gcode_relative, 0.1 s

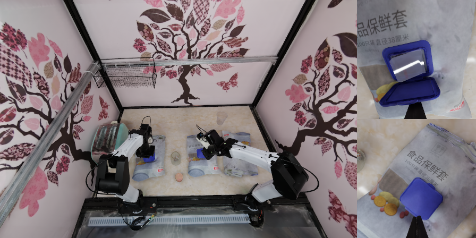R 273 -82 98, 37 30 -88, 64 -77 0, 0. L 254 268 84, 1 0 -100, -10 -99 0, 0. Camera -139 61 914, 64 1 -77, -2 -100 -3

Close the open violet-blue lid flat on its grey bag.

T2 G91 G1 X8.5 Y0.7 Z-5.6
